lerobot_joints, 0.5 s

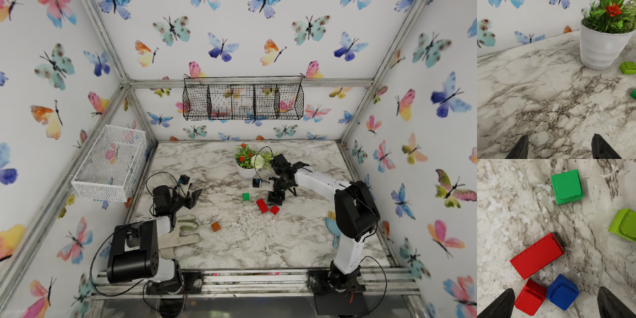R joints 29 109 78 -47 -14 -52, 330 -82 73, 7 32 -94, 99 -16 2, 79. L joints 9 84 22 35 37 16, 350 258 113, 80 -49 -35, -52 -85 0, 53. Camera -117 65 897, 63 -1 -78, -1 -100 0
{"right_j1.pos": 28.7, "right_j2.pos": 109.0, "right_j3.pos": 78.3, "right_j4.pos": -46.8, "right_j5.pos": -13.7, "right_j6.pos": -51.9, "right_grip.pos": 87, "left_j1.pos": 8.6, "left_j2.pos": 83.6, "left_j3.pos": 22.1, "left_j4.pos": 35.5, "left_j5.pos": 37.3, "left_j6.pos": 15.7, "left_grip.pos": 58}

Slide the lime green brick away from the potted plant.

{"right_j1.pos": 29.1, "right_j2.pos": 119.6, "right_j3.pos": 93.6, "right_j4.pos": -63.3, "right_j5.pos": -21.9, "right_j6.pos": -85.7, "right_grip.pos": 88, "left_j1.pos": 8.6, "left_j2.pos": 83.6, "left_j3.pos": 22.1, "left_j4.pos": 35.5, "left_j5.pos": 37.3, "left_j6.pos": 15.7, "left_grip.pos": 57}
